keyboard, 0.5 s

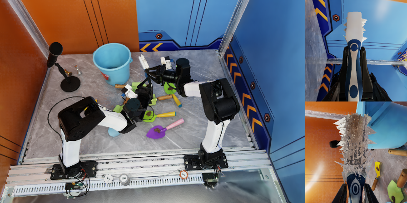R -22 684 598, -95 10 31, 12 99 5, 23. L -15 684 535, 29 -11 95, -13 -99 -8, 47. Camera 878, 0 85 53, 100 0 0

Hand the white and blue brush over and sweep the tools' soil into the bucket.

R> x23 L> f1 x5
